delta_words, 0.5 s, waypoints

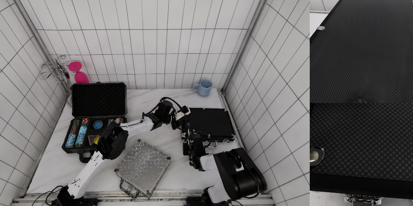R 193 868 435, -2 70 72, 100 -1 3, 8. L 179 806 549, 89 42 18, 17 4 -98, 0. Camera 881, 0 76 65, 100 1 0

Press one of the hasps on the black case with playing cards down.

R up 2 away 6 tipaway 1 open 1 L left 6 down 30 near 6 tipnear 3 tipleft 4
